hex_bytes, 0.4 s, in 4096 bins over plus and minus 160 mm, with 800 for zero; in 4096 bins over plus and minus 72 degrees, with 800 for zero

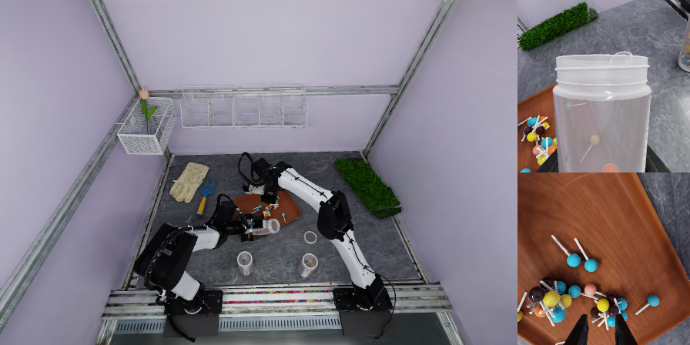R 36 822 520, -12 98 15, 19 -12 97, 24. L 20 812 376, 90 40 17, 5 31 -95, 55. Camera 894, 0 77 64, 100 0 0

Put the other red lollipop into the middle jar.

8038108097FF80E801BDB80080080080080080091B
